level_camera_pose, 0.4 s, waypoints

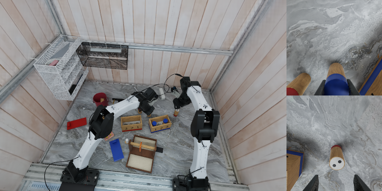R 259 766 544, -6 99 14, 89 0 45, 49. L 53 812 534, 27 92 27, 73 -1 -68, 30. Camera 880, 1 77 64, 100 -2 0
R565692386494599514589500545049 L513703383527592527573499432030

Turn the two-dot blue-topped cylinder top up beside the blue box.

R565692386494599513590499545050 L513704383527593527572499431018
